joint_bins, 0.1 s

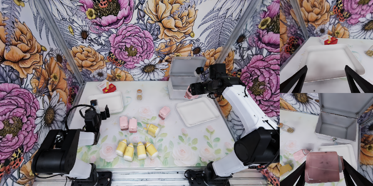R joints -1 95 92 -50 -7 -11, 430 -287 251, 60 12 -79, 21 -98 1, 77. L joints 0 90 19 55 -6 -1, 389 323 116, 95 11 -28, 11 -99 -1, 93. Camera -62 58 798, 65 -1 -76, -1 -100 0

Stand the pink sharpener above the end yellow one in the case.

125 139 141 125 128 129 165 128 128 128 128 128 128 255
